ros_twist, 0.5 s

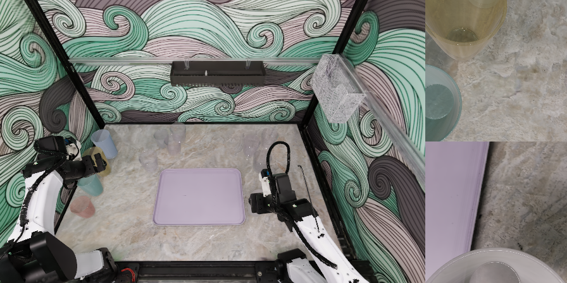R 229 -233 113, 53 22 -82, 17 -97 -15, 75. L 312 398 201, 56 2 -82, 34 -92 21, 96. Camera -129 -58 877, 65 0 -76, 0 -100 -1

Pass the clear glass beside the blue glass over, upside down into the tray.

right_twist: {linear: {x: 0.062, y: 0.091, z: 0.037}, angular: {x: 0.62, y: 0.25, z: -0.20}}
right_gripper: {position: 0.060}
left_twist: {linear: {x: 0.021, y: -0.134, z: 0.004}, angular: {x: -0.57, y: -0.09, z: -0.23}}
left_gripper: {position: 0.096}
